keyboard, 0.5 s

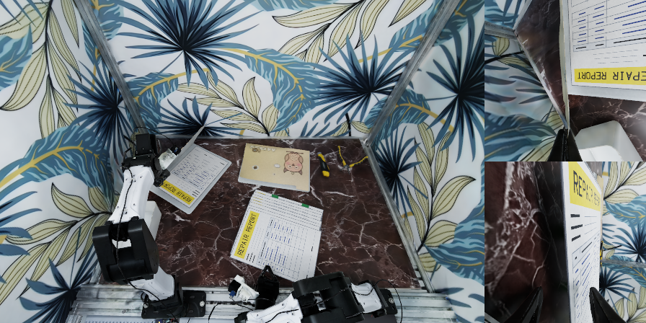R 72 852 188, 12 42 90, 18 -90 40, 50. L -329 705 506, -26 83 50, 69 52 -50, 2. Camera 896, -1 79 62, 100 1 0

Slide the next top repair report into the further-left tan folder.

R> f1 s1 L> x2
